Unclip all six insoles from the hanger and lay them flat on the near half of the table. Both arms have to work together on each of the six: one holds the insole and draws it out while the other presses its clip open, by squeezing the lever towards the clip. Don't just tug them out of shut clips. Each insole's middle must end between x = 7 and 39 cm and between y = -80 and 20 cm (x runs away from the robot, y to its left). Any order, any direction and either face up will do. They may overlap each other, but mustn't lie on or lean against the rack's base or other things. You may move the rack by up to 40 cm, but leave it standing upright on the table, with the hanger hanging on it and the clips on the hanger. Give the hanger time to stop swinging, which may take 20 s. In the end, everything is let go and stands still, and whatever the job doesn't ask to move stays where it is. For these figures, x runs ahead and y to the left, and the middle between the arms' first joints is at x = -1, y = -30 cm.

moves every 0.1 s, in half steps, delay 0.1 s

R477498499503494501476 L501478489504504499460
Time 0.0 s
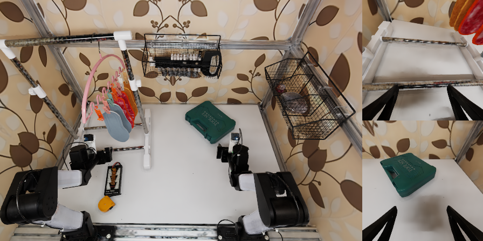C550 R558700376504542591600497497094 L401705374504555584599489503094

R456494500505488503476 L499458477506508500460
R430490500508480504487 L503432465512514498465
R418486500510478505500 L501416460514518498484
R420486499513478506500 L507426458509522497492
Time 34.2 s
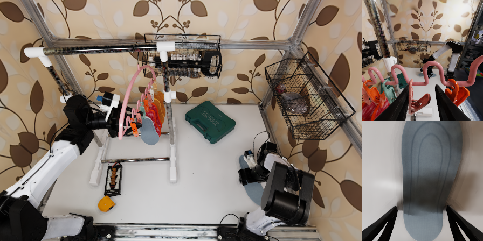C550 R581720339496599510598502517093 L465623353600501505505499400048

R468410519516502499500 L502494493
R458420512517502501500 L502496493
R437438512520504502500 L493494492
R425454514525508505500 L485494492502498499500
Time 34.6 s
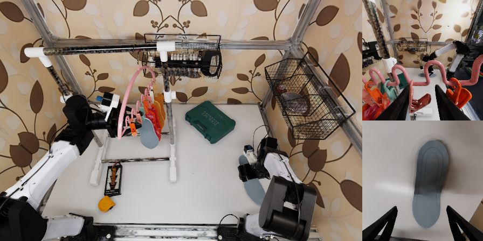C550 R577709340498598517598499518093 L465622352600501505505500400048

R411462517527508506500 L477496493502496499500
R432476512523510507500 L478498497
R437476519525514506500 L475498500500496500500
R434474524529514505500 L474498498
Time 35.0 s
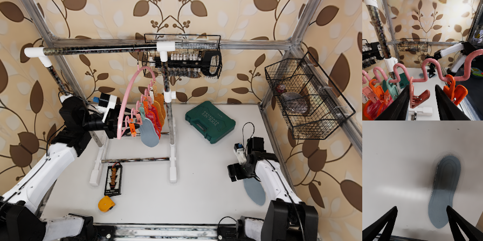C550 R564704341496596527598498520093 L463622351600500507507501400048

R418470527533512506500 L471500495500498500500
R437472527531512505500 L477500493
R442470530532518506500 L479500492500498500500
R439468531533518506500 L477500493
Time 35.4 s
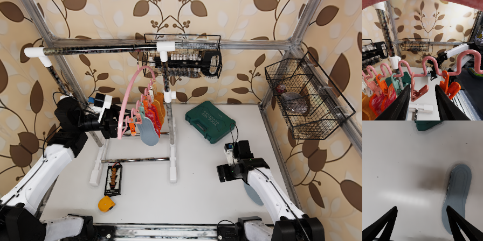C550 R552702341494593537598498520093 L460622352600500509509501400048

R422464532538516506500 L471500495500498500500
R441466532533516506500 L477500495
R444464535534518508500 L477500493500500500500
R439462537537520509500 L477500493498500501500
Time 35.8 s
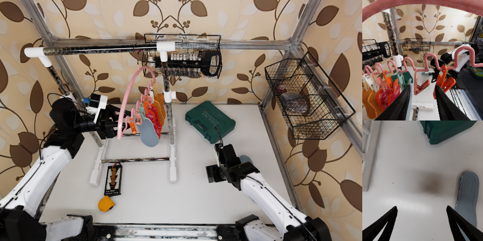C550 R541699342494588547598497519093 L457622352599500511511501401048

R421460534541516510500 L470500493498498501500
R437466531535516510500 L477500493
R442466534535520510500 L487500492
R436462536537520509500 L494502494
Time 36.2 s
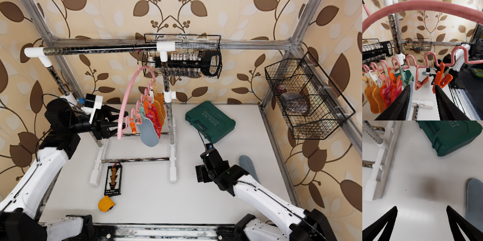C550 R529697344493582557598496517093 L453621352599500514514500401048

R419454535542518512500 L494502496
R433452535538516513500 L494502496
R432436541544518517500 L496502499497502499500
R422428545548516518500 L496500506493502498500
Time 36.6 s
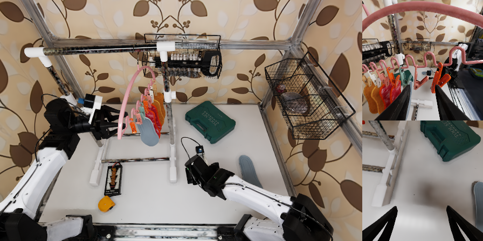C550 R520697344496575566599492515093 L453621351599500513513500401048

R406424541552514519500 L497498509491502499500
R425434535544512517500 L497496509493500498500
R430428536544514519500 L499496515493500498500
R425422533549514520500 L498494520491500497500
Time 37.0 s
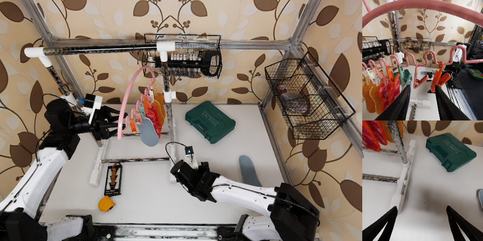C550 R509693346496564576599491513093 L453622351599500512512496401048

R415420530549512520500 L499496521489500497500
R409418526553512520500 L497494524489500497500
R415412528556512522500 L497490522489500497500
R426416524552512523500 L497486522491500499500
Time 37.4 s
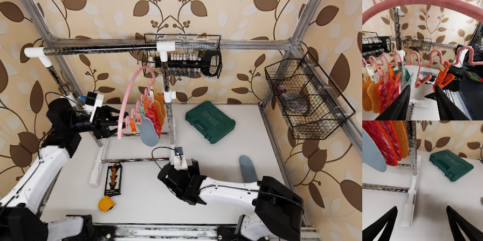C550 R497688348495550587599490511093 L453623353599500512512489401048

R425410522554510522500 L499484521491500499500
R420404520557510521500 L499484521491502497500
R429412515551508519500 L498490520489502497500
R428410511551508521500 L499490521489502497500
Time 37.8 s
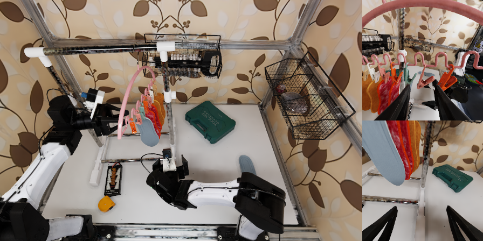C550 R486683351495530595599489509093 L453623355599500512512483402048

R426402512554508522500 L497486522489500497500
R434408509547508522500 L498482520493500498500
R439410507544506524500 L499484521493500498500
R449408506540506525500 L501486523495500497500
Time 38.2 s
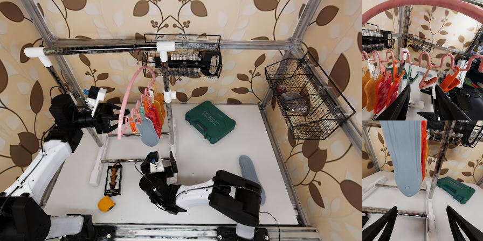C550 R475678352494510599599487507093 L453623357599500512511476404048

R452414507538506525500 L501486523493500498500
R458424501533504523500 L502486520
R474436504526502521500 L507484521
R486444509519502519500 L509486520
